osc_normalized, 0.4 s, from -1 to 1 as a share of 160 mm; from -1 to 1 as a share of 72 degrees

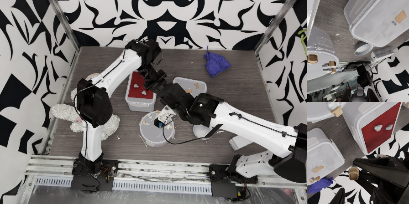R 260 -12 225, 68 25 -69, 26 80 55, 33. L 297 4 187, -30 -58 -76, 52 -77 38, 20. Camera -99 29 843, 47 3 -88, 5 -100 -1

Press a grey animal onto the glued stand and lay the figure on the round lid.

[-0.051, -0.014, 0.052, 0.015, -0.006, 0.014, 0.29, 0.023, 0.006, -0.023, 0.004, 0.002, 0.002, 1.00]
